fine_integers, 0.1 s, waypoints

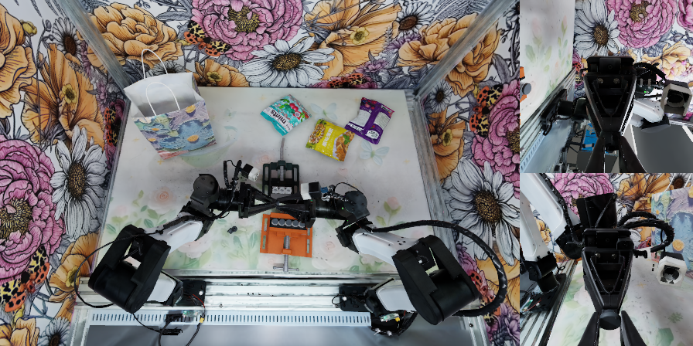R 242 -9 185, 5 100 1, 98 -5 -19, 18. L 243 19 185, -3 -100 -3, 19 -4 98, 12. Camera 58 51 912, 35 0 -94, 4 -100 1
24196,-908,18452,-13220,-10367,-11099,1759,24286,1882,18546,15996,1310,-1740,1238

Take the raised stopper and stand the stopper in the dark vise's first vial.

24147,-930,18495,-13235,-10326,-11112,1394,24256,1872,18549,16041,1272,-1774,2002
